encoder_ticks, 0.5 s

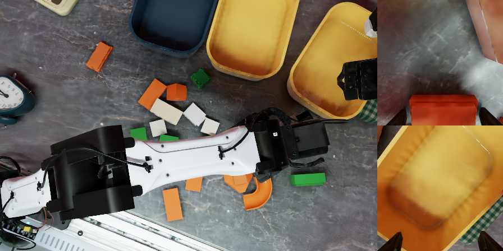R joints 7 118 104 -60 -5 -21, 453 -230 119, 26 10 -96, 49 -87 4, 79. L joints -57 133 106 -53 -4 -20, 270 -101 16, 15 -11 -98, -61 -79 0, 78. Camera 154 22 743, 14 4 -99, 36 -93 2
2132,3387,3228,1360,1993,1806,79,1397,3557,3251,1450,2005,1825,78

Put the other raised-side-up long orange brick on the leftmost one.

2132,3387,3228,1360,1993,1806,79,1397,3559,3258,1456,2004,1824,79
